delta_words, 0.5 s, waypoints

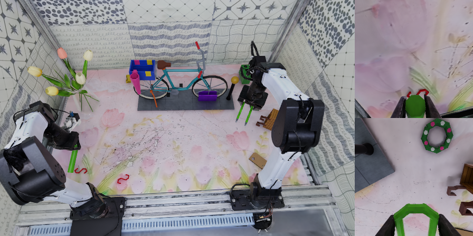R 308 743 509, 4 99 11, 89 1 -46, 48. L -425 770 323, 10 99 3, 99 -9 -14, 20. Camera 858, -1 86 51, 100 1 0

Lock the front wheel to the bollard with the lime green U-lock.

R right 40 up 11 away 27 tipaway 3 cw 34 tipleft 1 close 44 L right 70 up 21 away 27 tipaway 26 cw 24 tipright 9 close 20
